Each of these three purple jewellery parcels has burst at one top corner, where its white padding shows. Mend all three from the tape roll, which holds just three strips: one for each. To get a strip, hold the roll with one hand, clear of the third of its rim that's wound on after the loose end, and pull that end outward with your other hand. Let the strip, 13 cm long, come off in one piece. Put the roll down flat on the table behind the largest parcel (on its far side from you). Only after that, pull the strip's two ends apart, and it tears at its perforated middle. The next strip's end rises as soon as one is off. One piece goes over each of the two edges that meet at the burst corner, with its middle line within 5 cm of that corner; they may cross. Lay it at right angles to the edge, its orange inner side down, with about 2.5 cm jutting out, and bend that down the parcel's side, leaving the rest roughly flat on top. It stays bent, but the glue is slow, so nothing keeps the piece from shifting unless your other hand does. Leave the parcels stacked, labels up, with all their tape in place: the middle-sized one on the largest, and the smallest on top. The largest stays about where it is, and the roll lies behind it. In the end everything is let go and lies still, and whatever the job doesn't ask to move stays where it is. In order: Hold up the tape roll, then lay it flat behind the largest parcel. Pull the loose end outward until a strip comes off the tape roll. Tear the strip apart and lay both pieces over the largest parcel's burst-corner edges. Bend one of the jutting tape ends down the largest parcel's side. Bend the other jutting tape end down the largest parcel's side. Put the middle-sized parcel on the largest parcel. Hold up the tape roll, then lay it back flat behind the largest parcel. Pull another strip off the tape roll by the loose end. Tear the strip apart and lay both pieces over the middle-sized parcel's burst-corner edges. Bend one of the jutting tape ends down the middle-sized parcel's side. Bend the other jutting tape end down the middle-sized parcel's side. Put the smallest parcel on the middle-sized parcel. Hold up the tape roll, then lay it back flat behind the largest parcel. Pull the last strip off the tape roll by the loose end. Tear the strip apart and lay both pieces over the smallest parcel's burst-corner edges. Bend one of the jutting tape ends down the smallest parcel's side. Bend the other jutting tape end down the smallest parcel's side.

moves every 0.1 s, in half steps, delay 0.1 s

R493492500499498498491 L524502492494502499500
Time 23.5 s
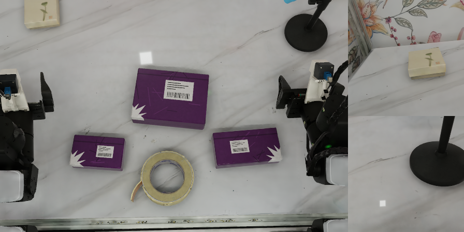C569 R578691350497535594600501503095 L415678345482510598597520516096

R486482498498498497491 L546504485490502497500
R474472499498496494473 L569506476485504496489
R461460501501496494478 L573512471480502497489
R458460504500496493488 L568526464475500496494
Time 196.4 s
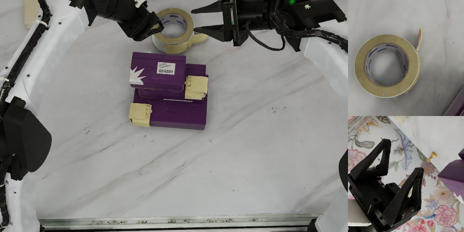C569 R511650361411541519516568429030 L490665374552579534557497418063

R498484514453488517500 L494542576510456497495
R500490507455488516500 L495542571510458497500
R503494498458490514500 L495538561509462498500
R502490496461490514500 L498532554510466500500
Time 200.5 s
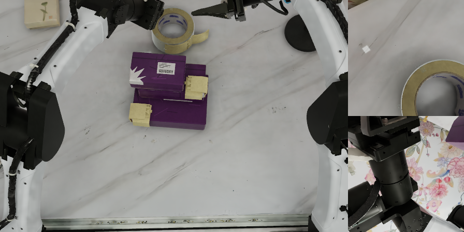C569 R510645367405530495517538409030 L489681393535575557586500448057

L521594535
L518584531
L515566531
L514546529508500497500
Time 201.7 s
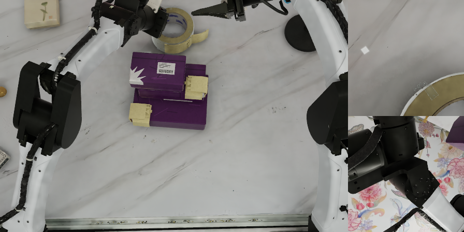C569 R510645367405530495517538409030 L493698399535574557585500448022

L500520503500500500479
L498500501
L497482500
L490446500502504499490
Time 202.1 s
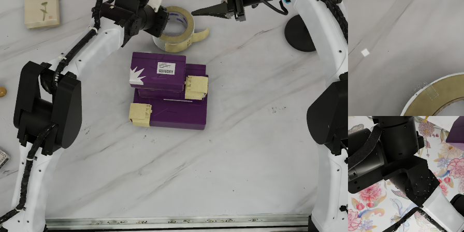C569 R510645367405530495517538409030 L493698399535573558585500448022

L484410502505508496490
L477378502518520491490
L473348507532532486490
L477350509531528485490
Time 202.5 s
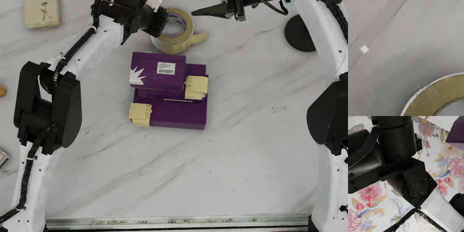C569 R510645367405530495517538409030 L492698398536575555584500445022

L487350512531520485490
L506358511529514486490
L499342508537524480490
L499348506536522481490
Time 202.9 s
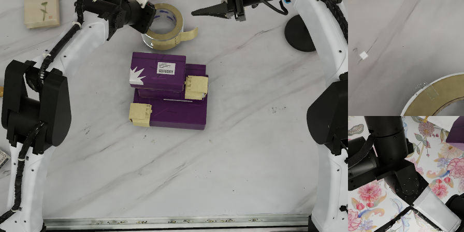C569 R510645367405530495517538409030 L487695400540573556581501441022

L504352505534520482490
L503356510531514485490
L488338511540522480490
L490346507536522481490
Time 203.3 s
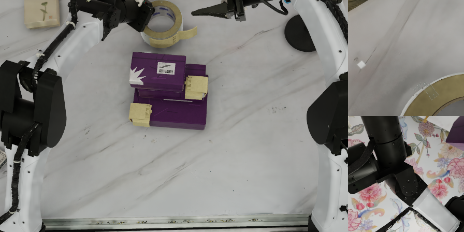C569 R510645367405530495517538409030 L486691400545569556577501436022

L490350507534518482490
L498356507532514486490
L490340500540522480490
L495346496536522481490
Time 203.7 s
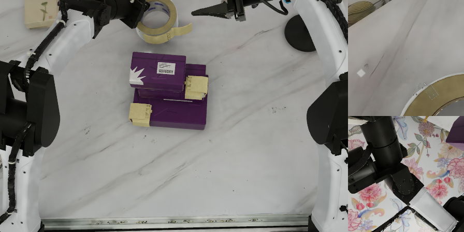C569 R510645367405530495517538409030 L484688401549566557575502433022

L495350496534520482490
L500356503534514485490
L489338496540524480490
L491346492539522481490
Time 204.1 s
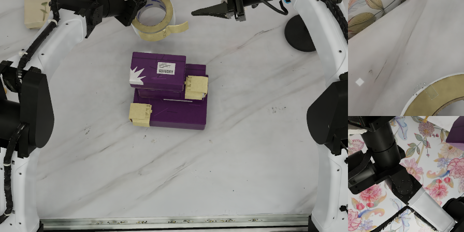C569 R510645367405530495517538409030 L482684401554561557572502430022

L491350492535520484490
L487328482543524481490
L497338480540524480490
L502348479537522483490
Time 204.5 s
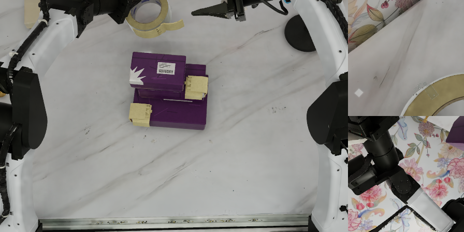C569 R510645367405530495517538409030 L479679400560555557567503426022

L495328474545528479490
L498342474540524483490
L498356474535520484490
L501334457543526481490
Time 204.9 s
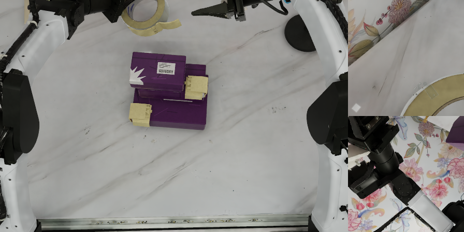C569 R510645367405530495517538409030 L478674399566549557563505423022

L503346458540524483490
L504356462536522485490
L503332453544526482490
L501348457541524485490
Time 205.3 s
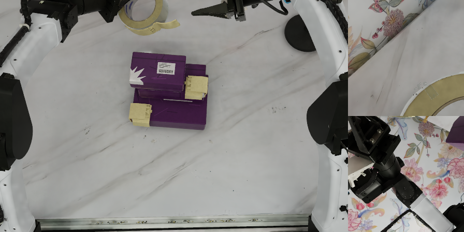C569 R510645367405530495517538409030 L478668396571543556559507420022

L500360460535522487490
L501358462536520488490
L504362455536520488490
L502368456533518488490
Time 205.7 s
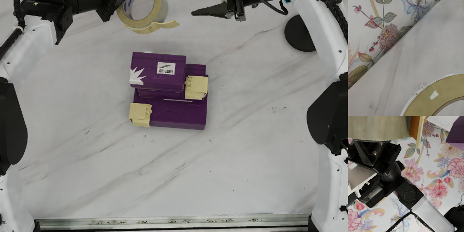C569 R510645367405530495517538409030 L478663393575538554555509417022

L500374463532516489490
L499380471530514490490
L497392475527512493490
L497396475525510494490
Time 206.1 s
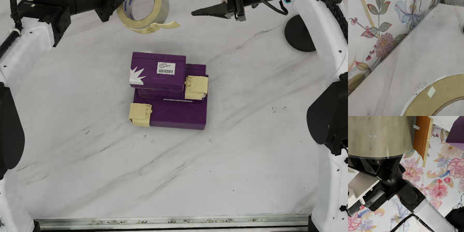C569 R510645367405530495517538409030 L479660392577534553553511416022

L497396475525510494490
L498402477524508492490
L499418481521508495490
L500448487512504496490
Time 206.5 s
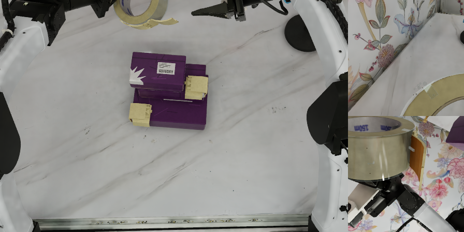C569 R510645367405530495517538409030 L478651390580529553551516415022

L501484494
L500508503
L499516506
L499516506
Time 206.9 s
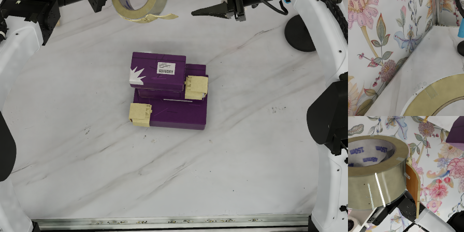C569 R510645367405530495517538409030 L479645388581524553549520415022

L499516506
L499514506
L499514506
L499514506
L499512506
L499510506
L501508504
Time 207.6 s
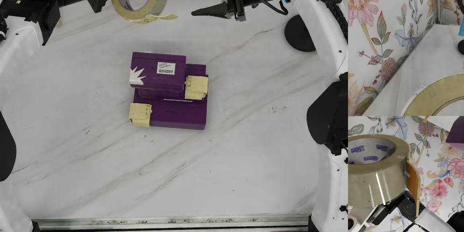C569 R510645367405530495517538409030 L478646388581525553550519415022

L501508502
L501506502
hold
hold
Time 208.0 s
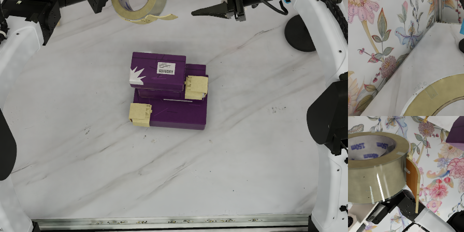C569 R510645367405530495517538409030 L478647389580526553550519415022

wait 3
R492510496501500502507
R481520491500498503507
R474530489500500503506
R465516483504500505500
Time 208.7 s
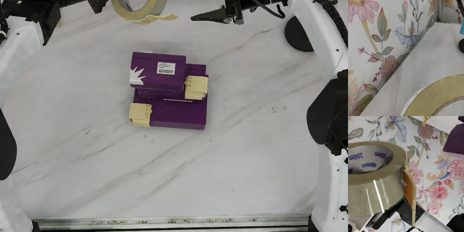C569 R509651367405530495516536408037 L478647389580526553550518415022

R471490484509500506500
R470466490515500506500
R472456496516500505500
R472462493514502505500
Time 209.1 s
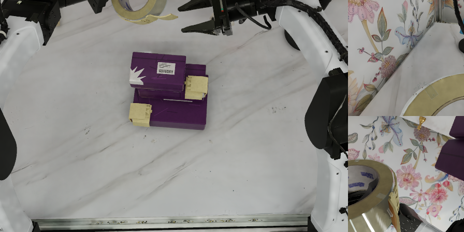C569 R504656366404529493517534407039 L478647389580526553550518415022

R473470490510502503500
R476474488507502502500
R480470493508502501500
R481470491508502501500
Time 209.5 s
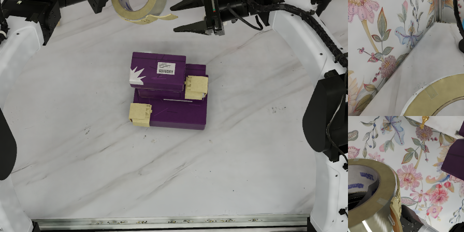C569 R500657366404528494516536408039 L478647389580526553550518415022

R484470492508500501500
R487472490507500502500
R490474490506500501500
R493474490506502501500
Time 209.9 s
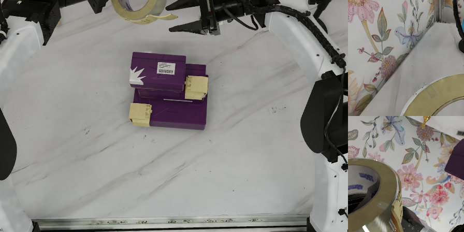C569 R498656366404528494516536408039 L478647389580526553550518415022

R496474491
R496474491506500501500
R497474490506500501500
R497474490506500501500
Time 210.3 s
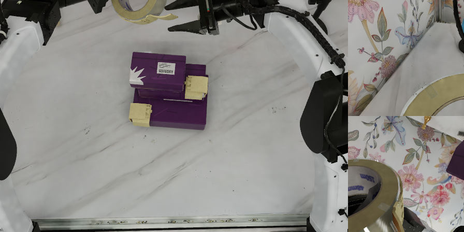C569 R498656366404528495516536408039 L478647389580526553550518415022

R497474490506500501500
R498476491
R499486496
hold
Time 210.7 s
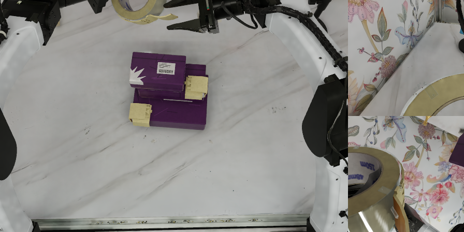C569 R497652365404528495516539409039 L478647389580526553550518415022

R501510502
R501512502497500500461
R501508502498500501461
R512502496500500500484
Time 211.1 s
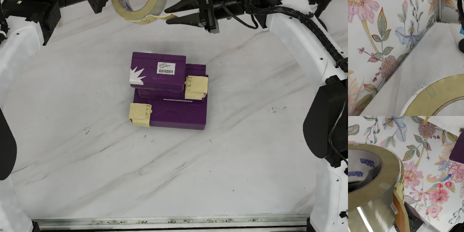C569 R497652364404528495516539409009 L478647389580526553550518415022

R524496489
R540496473
R553492458
R548492464 L495498504
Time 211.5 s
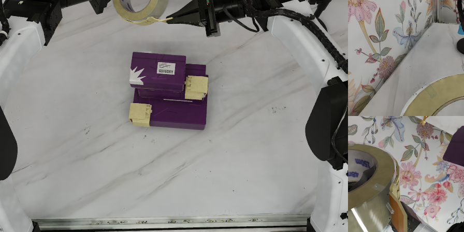C569 R499653362404528495516539410001 L480647388582526552548518414022

R552490469 L484498509
R551494472 L472500516502490503490
R556494471 L471500519505490504490
R555494477494504502500 L468500521506488505490
